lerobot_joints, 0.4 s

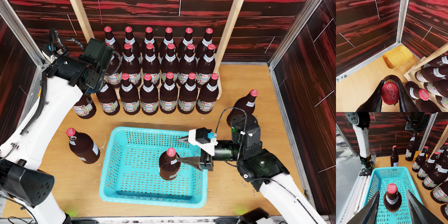R joints 21 58 42 -17 -56 -27, 203 -75 258, 13 95 -30, 99 -14 -1, 56. L joints -22 106 113 -74 -52 -64, 418 277 308, 50 65 -57, 80 -60 0, 29. Camera -7 -12 867, 48 -4 -88, -1 -100 3
{"right_j1.pos": 21.2, "right_j2.pos": 57.8, "right_j3.pos": 42.3, "right_j4.pos": -16.8, "right_j5.pos": -56.3, "right_j6.pos": -27.5, "right_grip.pos": 59, "left_j1.pos": -22.2, "left_j2.pos": 106.5, "left_j3.pos": 113.0, "left_j4.pos": -74.4, "left_j5.pos": -51.7, "left_j6.pos": -64.1, "left_grip.pos": 31}

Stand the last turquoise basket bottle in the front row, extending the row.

{"right_j1.pos": 22.1, "right_j2.pos": 64.7, "right_j3.pos": 46.9, "right_j4.pos": -22.9, "right_j5.pos": -59.5, "right_j6.pos": -37.1, "right_grip.pos": 60, "left_j1.pos": -29.6, "left_j2.pos": 106.8, "left_j3.pos": 105.6, "left_j4.pos": -76.3, "left_j5.pos": -53.1, "left_j6.pos": -75.5, "left_grip.pos": 0}
